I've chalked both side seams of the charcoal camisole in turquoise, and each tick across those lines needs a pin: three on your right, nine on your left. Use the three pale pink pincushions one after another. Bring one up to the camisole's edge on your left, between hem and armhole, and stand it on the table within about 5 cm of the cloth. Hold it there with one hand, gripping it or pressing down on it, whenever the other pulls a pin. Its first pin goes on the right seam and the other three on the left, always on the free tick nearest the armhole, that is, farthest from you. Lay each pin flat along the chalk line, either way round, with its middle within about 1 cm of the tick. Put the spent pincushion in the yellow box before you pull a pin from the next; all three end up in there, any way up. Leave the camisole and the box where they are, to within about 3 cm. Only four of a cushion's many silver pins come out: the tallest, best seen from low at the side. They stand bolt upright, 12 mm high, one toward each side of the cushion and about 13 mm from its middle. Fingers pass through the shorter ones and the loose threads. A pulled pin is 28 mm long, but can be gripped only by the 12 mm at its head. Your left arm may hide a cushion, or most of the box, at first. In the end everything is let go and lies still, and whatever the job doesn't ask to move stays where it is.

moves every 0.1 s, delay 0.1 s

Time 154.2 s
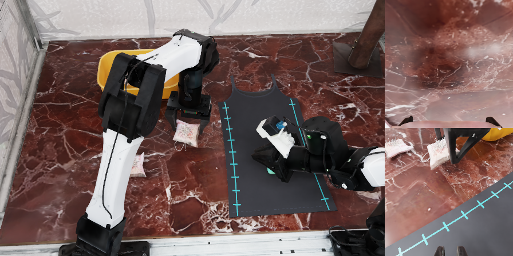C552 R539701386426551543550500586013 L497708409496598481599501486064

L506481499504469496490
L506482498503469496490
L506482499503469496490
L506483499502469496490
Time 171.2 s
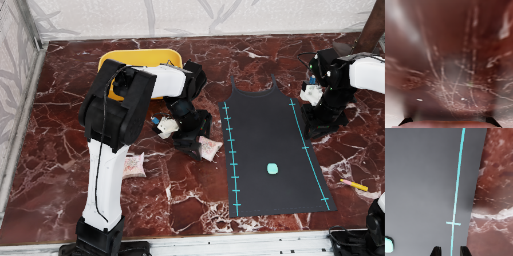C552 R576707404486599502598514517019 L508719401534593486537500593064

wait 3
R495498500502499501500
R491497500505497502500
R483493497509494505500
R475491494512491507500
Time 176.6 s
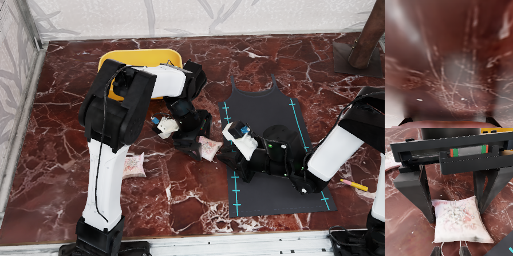C552 R518711393422542545550500586019 L508719401534593486537500593064

R489497506
R488498507
R491499505
R491499505
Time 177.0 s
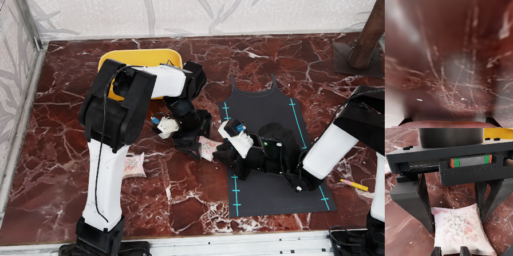C552 R516711394421541545550500587019 L508719401534593486537500593064

R490499505
R489498506
R492498505
R495498503
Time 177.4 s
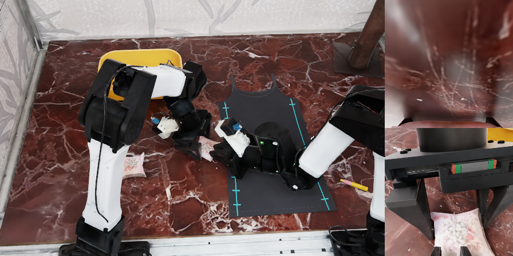C552 R514711395421541545550500587019 L508719401534593486537500593064

R496499502
R496498502
R496498502
R497498502
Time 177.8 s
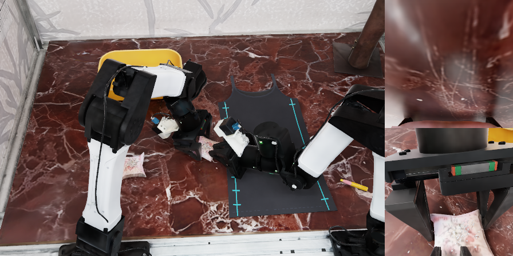C552 R513711396421541545550500587019 L508719401534593486537500593064

R498499502
hold
hold
hold
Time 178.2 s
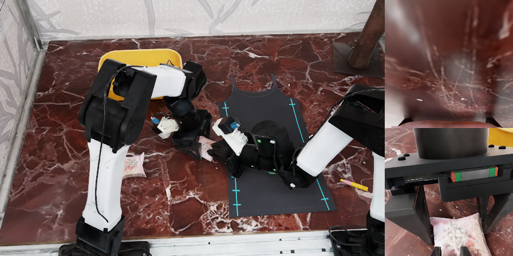C552 R513710396421541546550500586019 L508719401534593486537500593064

hold
R497501502
R494502503
R492502504
R492502504
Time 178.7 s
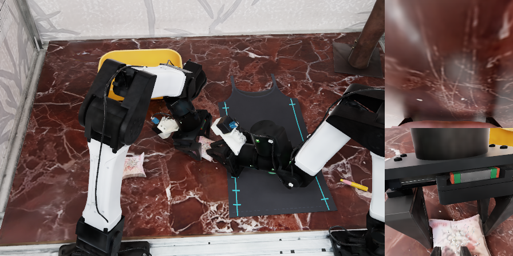C552 R512711397421542546550500586019 L508719401534593486537500593064

R493502504
R493502504
R495502502
R498501500
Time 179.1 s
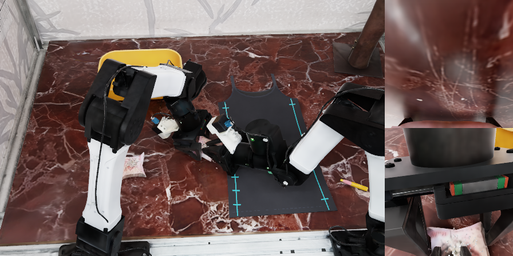C552 R509712398421541546550500586019 L508719401534593486537500593064

hold
hold
hold
R500500499500500500481
R500500499500500500481
